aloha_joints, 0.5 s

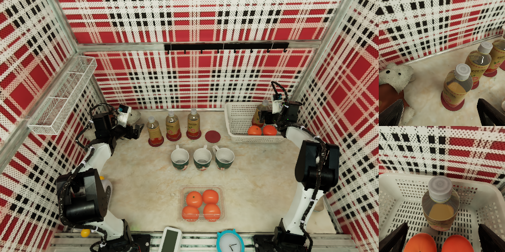R joints -11 117 84 3 -13 -8, 582 -369 168, 87 8 -49, 9 -100 0, 94. L joints 12 92 62 1 31 17, 471 317 220, 83 -36 -42, -40 -92 -1, 94. Camera -116 34 898, 64 2 -77, 1 -100 -2
[0.212, 1.604, 1.086, 0.021, 0.548, 0.289, 1.00, -0.183, 2.035, 1.464, 0.049, -0.232, -0.132, 0.99]

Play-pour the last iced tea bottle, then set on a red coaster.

[0.212, 1.604, 1.086, 0.021, 0.548, 0.289, 1.00, -0.155, 2.275, 1.696, 0.041, -0.216, -0.121, 1.00]
